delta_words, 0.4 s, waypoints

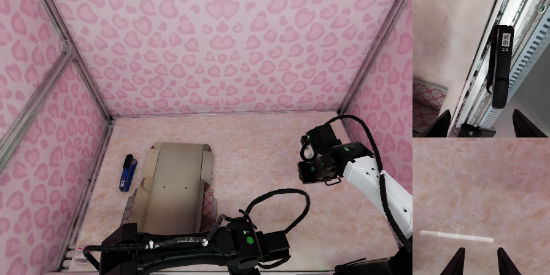R 301 732 417, -3 94 33, 99 -1 12, 35. L 55 774 142, 2 100 -4, 37 -5 -93, 70. Camera 897, -4 78 63, 100 5 0

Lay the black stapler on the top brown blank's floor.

R near 1 tipaway 0 open 1 L right 23 down 5 near 18 tipaway 2 cw 3 tipleft 1 open 1
